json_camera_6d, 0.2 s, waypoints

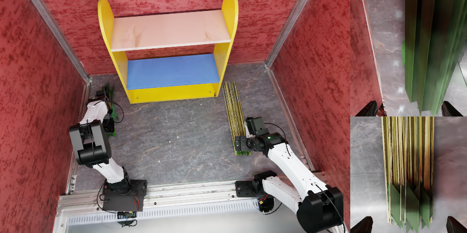R 336 129 944, 2 15 99, 100 -2 -1, 76. L -380 73 993, -43 53 74, 89 13 43, 69. Camera 968, -2 -48 -88
{"right": {"position": [0.336, 0.129, 0.944], "rotation": [-0.016, -0.988, 0.151, 1.000, -0.018, -0.013], "gripper": 0.076}, "left": {"position": [-0.380, 0.073, 0.993], "rotation": [-0.133, -0.841, 0.524, 0.894, 0.126, 0.429], "gripper": 0.069}}

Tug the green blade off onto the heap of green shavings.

{"right": {"position": [0.336, 0.104, 0.886], "rotation": [-0.021, -0.986, 0.168, 1.000, -0.024, -0.016], "gripper": 0.080}, "left": {"position": [-0.381, 0.041, 0.931], "rotation": [-0.133, -0.847, 0.515, 0.893, 0.123, 0.433], "gripper": 0.080}}
